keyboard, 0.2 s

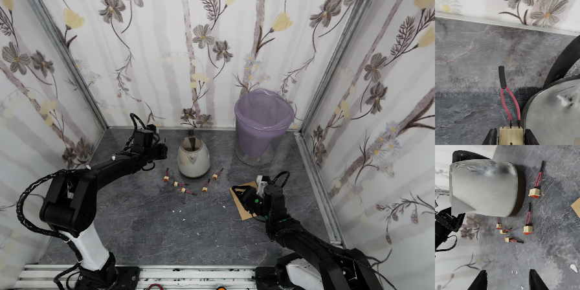R 91 734 393, -65 37 66, 39 91 -13, 36. L -233 729 600, 22 64 74, 97 -24 -7, 21. Camera 864, 2 76 65, 100 -2 0

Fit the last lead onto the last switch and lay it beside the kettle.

R> d1 L> d5 f20 w19 k2 e3 j6 x21
